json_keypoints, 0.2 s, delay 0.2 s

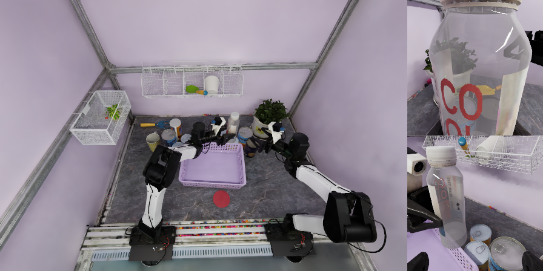R 383 -197 244, 74 67 -10, 67 -74 -1, 89. L 437 -72 209, 28 -96 1, -96 -28 2, 55. Camera -120 78 876, 62 -1 -78, -2 -100 0
{"right": {"points": [294.5, -277.6, 256.2, 346.5, -157.1, 244.5, 419.4, -237.9, 242.9]}, "left": {"points": [402.9, 42.9, 208.2, 400.8, -82.7, 210.3, 472.5, -61.7, 208.5]}}

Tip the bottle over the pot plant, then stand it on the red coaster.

{"right": {"points": [301.6, -268.1, 271.4, 342.7, -143.2, 263.7, 422.6, -216.9, 261.6]}, "left": {"points": [403.4, 17.4, 207.4, 420.8, -102.5, 210.1, 453.3, -93.0, 209.7]}}
